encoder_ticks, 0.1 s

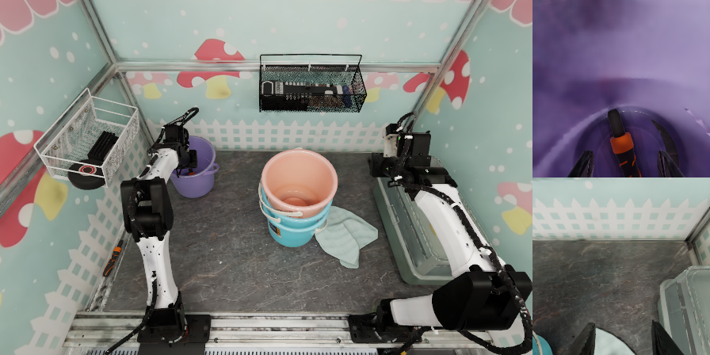R joints 0 80 78 -34 0 1, 415 -304 291, 81 -1 -58, 0 -100 1, 42. L joints 5 127 107 -34 1 0, 572 359 108, 60 5 -80, 10 -100 1, 44. Camera -128 59 848, 64 -2 -77, 0 -100 2
2046,2953,2934,1658,2046,2056,42,2107,3489,3267,1664,2059,2048,44

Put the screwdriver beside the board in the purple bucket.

2046,2953,2934,1658,2046,2056,42,2092,3448,3359,1524,2049,2038,45
